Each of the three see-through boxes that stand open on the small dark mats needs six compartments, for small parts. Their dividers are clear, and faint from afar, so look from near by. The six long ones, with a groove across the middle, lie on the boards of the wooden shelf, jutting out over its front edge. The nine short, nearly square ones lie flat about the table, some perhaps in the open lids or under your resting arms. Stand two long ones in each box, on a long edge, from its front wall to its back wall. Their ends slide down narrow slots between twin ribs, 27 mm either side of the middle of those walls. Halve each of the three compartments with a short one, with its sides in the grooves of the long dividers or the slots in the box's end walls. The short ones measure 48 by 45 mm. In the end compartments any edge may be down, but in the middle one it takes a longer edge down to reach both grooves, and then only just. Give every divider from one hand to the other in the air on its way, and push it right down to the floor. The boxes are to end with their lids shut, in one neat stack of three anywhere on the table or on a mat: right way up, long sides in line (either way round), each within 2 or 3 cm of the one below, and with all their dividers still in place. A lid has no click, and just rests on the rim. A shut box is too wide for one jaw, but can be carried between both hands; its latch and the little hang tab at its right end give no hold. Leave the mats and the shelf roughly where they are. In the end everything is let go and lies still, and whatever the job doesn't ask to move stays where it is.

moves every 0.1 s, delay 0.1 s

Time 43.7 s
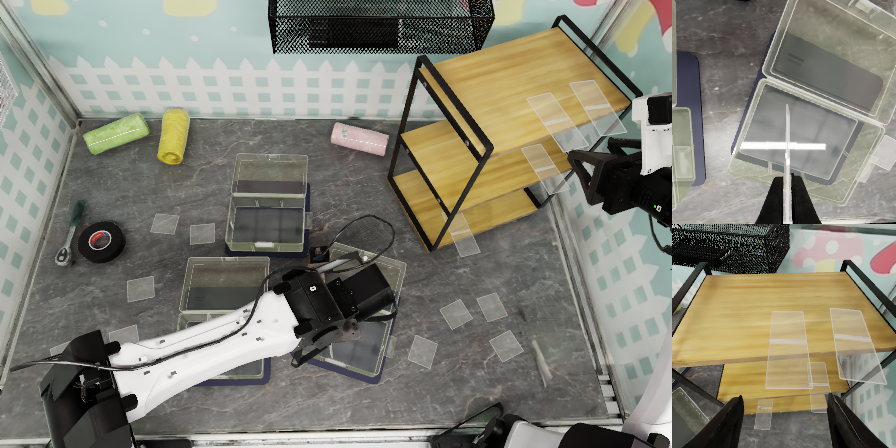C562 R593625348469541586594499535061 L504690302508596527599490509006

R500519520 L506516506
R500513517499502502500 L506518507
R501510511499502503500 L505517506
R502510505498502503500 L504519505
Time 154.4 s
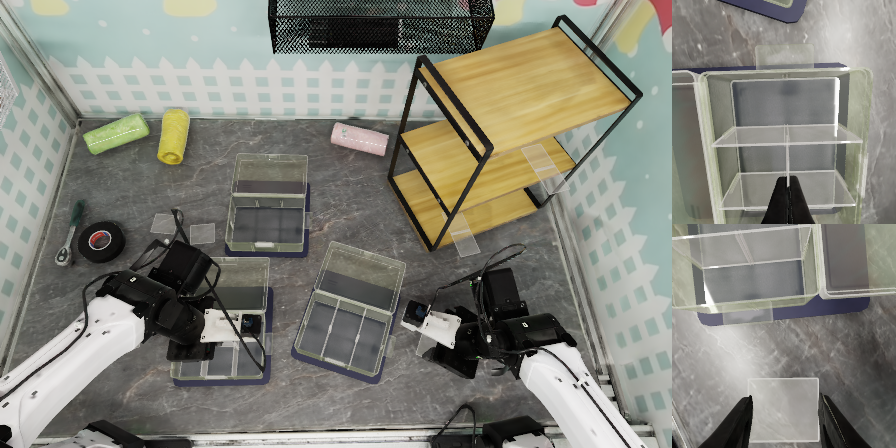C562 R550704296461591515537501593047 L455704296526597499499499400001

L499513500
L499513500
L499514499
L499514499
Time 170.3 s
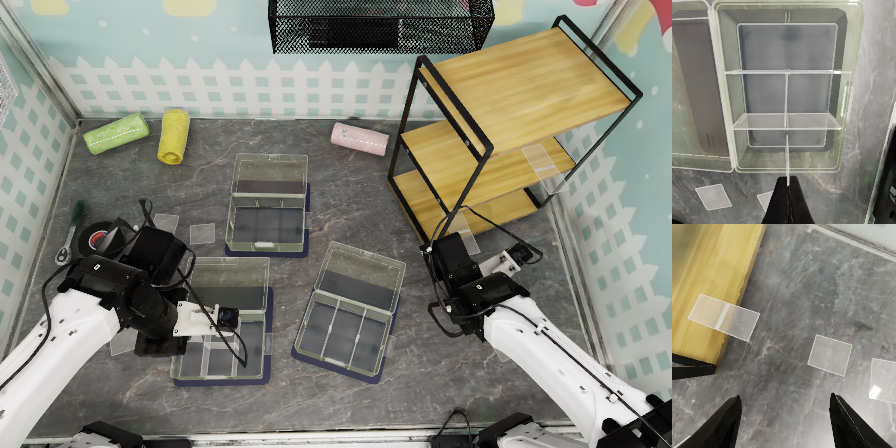C562 R573694323542579544558514420064 L443693295512599500502500400001

R532518483481518508500
R524516483483513506500
R515519484486509504500
R510521484488506502500
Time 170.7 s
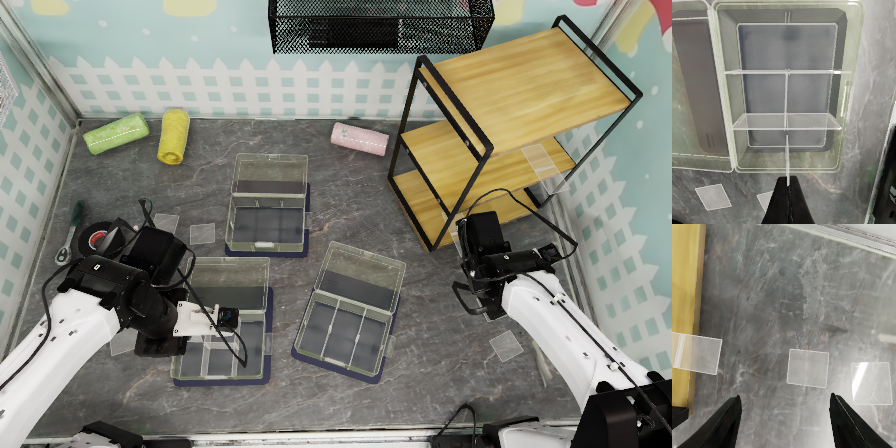C562 R583697323541587528541510409064 L443693295512599500502500400001

R508521484489505501500
R507520485490504501500
R508519486490505500500
R508519485490504500500
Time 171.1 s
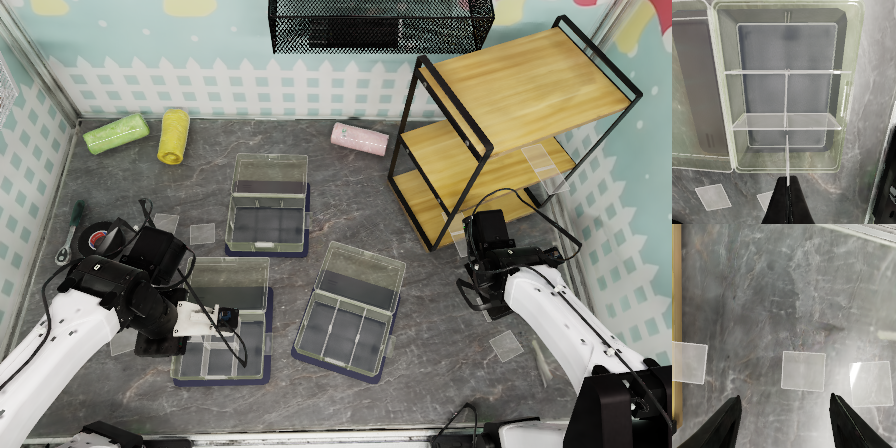C562 R584701323539589523537508407064 L443693295512599500502500400001

R508520484490504499500
R508518485491504499500
R507518484491503499500
R505516483491503499500
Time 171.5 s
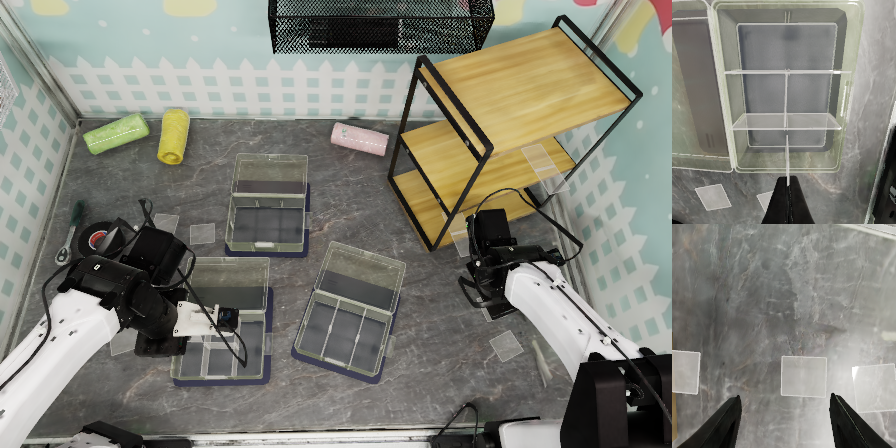C562 R585703324538590521535507406064 L443693295512599500502500400001

R504514482491502499500
R504513482491502498500
R504513481491502498500
R504513481491502498500
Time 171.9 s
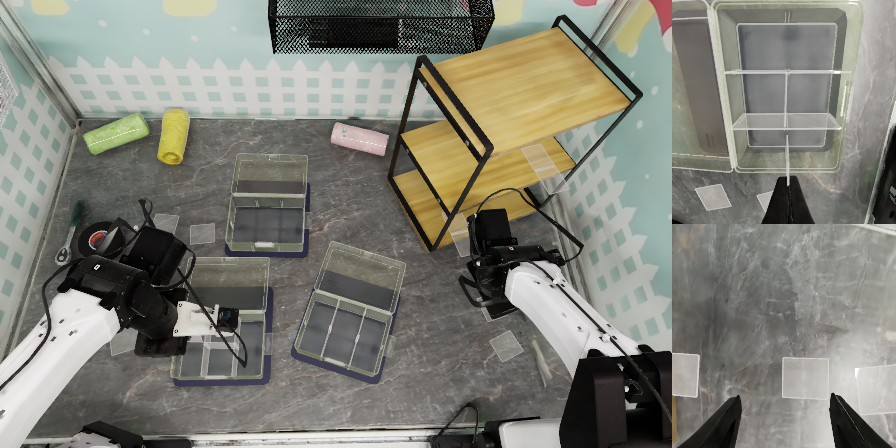C562 R586704324538590521534508406064 L443693295512599500502500400001

R504511483491501498500
R504506488494501498500
R503502493496501498500
R503500496
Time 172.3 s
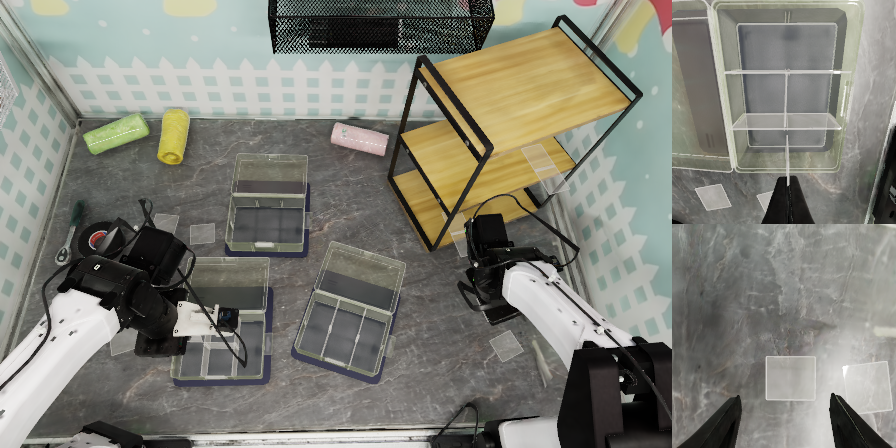C562 R586707320539591515533502406064 L443693295512599500502500400001

R503499498
R502499500
R501499501
R501499501
